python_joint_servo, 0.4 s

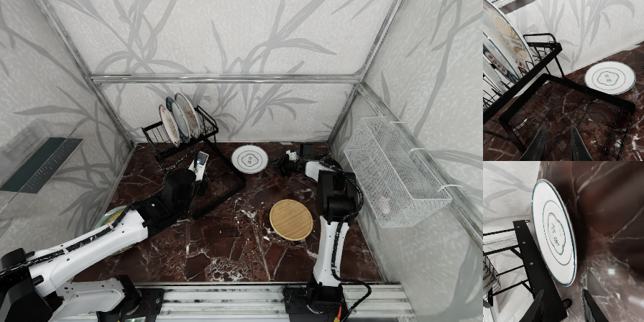R joints -5 131 89 -11 -51 47, 534 -214 59, 45 74 -50, -29 -41 -87, 36. L joints -43 77 56 -1 -34 7, 361 86 261, 94 -13 -31, -24 -91 -33, 23. Camera -49 -60 795, 64 0 -77, 0 -100 0
right.servo_j([-0.079, 2.279, 1.555, -0.185, -0.883, 0.829])
right.gripper.move(0.036)
left.servo_j([-0.757, 1.352, 0.977, -0.009, -0.586, 0.126])
left.gripper.move(0.023)

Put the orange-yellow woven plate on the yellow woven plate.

right.servo_j([-0.080, 2.276, 1.566, -0.182, -0.882, 0.826])
left.servo_j([-0.874, 1.404, 0.878, 0.114, -0.560, 0.362])
left.gripper.move(0.035)
